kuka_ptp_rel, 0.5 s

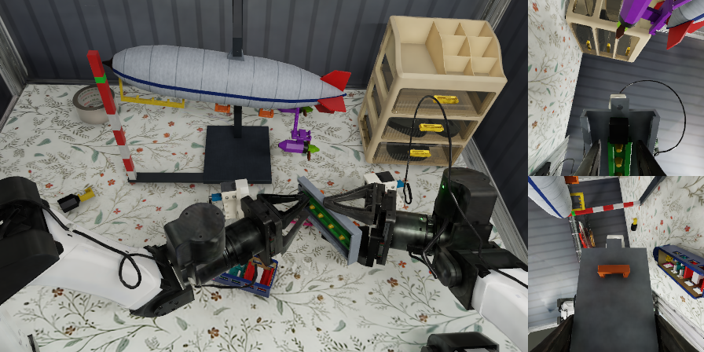R joints 1 49 18 6 -69 74, 204 -139 188, 29 95 -15, -18 -10 -98, 66. L joints -61 99 34 64 -3 -101, 230 -95 178, 52 -85 -2, 17 9 98, 30. Camera -122 2 696, 63 -6 -78, -4 -100 5

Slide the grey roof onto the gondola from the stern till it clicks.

R: PTP_REL {A1 0.03, A2 1.25, A3 0.06, A4 0.86, A5 -0.96, A6 -0.35}
R: GRIP(54.7)
L: PTP_REL {A1 -0.32, A2 0.18, A3 -0.05, A4 0.38, A5 0.42, A6 -0.03}
L: GRIP(31.5)
